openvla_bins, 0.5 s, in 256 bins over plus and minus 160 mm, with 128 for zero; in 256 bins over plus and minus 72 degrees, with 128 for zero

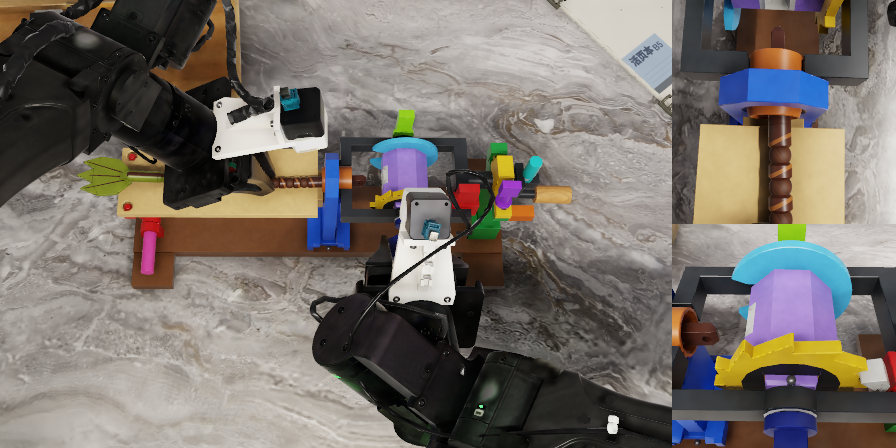R 63 23 771, -4 -62 78, 100 1 5, 36. L -67 -41 777, 55 31 78, 2 92 -38, 9. Camera 834, 3 -36 -93

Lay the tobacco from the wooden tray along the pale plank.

128 128 128 128 128 128 0 129 128 128 128 128 128 0
